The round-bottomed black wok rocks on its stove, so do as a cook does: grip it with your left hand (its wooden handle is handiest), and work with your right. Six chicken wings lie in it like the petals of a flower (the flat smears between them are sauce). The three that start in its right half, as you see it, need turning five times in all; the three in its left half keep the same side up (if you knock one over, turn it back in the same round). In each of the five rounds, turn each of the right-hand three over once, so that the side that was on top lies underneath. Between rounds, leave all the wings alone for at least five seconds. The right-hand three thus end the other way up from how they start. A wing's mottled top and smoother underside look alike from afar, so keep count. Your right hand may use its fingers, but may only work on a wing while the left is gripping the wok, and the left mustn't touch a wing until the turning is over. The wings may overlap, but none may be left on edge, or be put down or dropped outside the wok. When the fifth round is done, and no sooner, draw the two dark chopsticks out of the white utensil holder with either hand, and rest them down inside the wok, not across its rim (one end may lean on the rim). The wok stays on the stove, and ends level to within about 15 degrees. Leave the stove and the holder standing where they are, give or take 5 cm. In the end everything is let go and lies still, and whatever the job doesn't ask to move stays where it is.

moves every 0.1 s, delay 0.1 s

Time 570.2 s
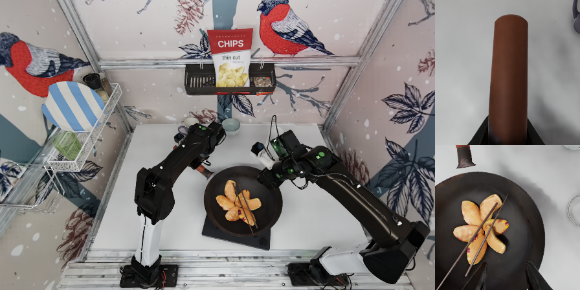C550 R537662344465587534570500572040 L467683377461588528560501580031

L501502500
L501502500
L501502500
L501502500499500500514
hold
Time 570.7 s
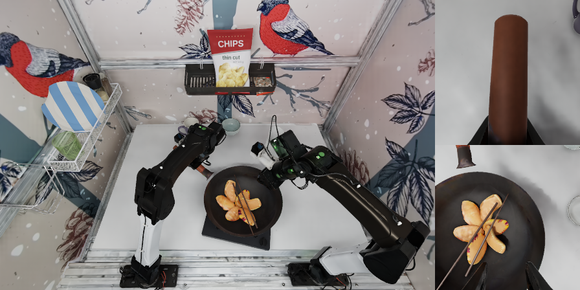C550 R537662344465587534570500572040 L467683377461588528560501580034

L500502500499500499495
L496503501499499499488
L496503501499498500492
L498503502
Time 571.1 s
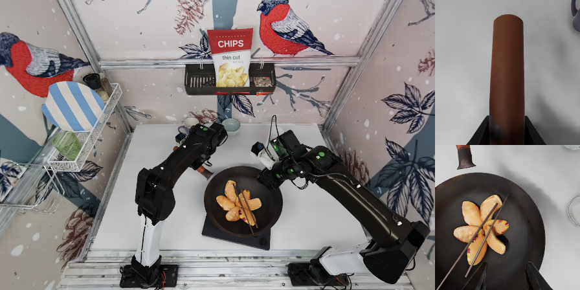C550 R537662344465587534570500572040 L468683376461587528561502579032

L499503503
L500503503
L499503503
L499503502
L499503502
L499503502
L499503501
L499503501500499499507
L499503501500500500507
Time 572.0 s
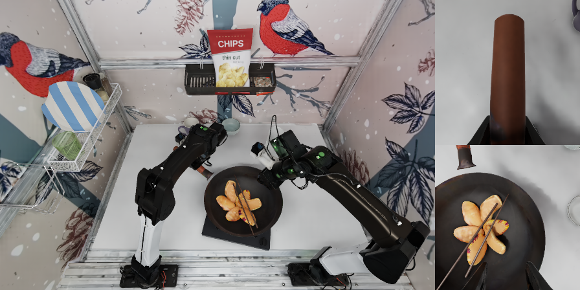C550 R537662344465587534570500572040 L468683376461588528561501580033

L500503500
L503503496498502501500
L503503495497502501500
L502503496497502501500
L501502496498502501505
L501502496498501501505
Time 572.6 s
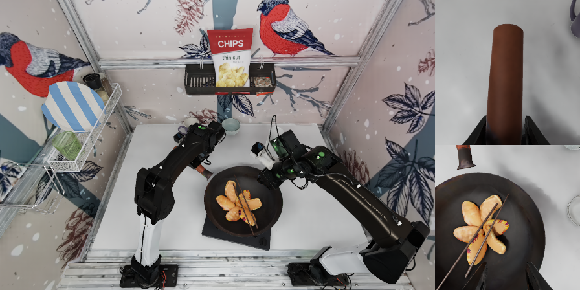C550 R537662344465587534570500572040 L467683378462588529559499581039

L501501497
L502499498
L501499498
L501499498
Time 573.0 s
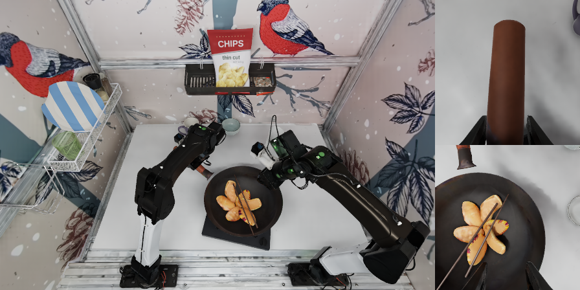C550 R537662344465587534570500572040 L467684378461588528559500581042

L500498499
hold
hold
hold
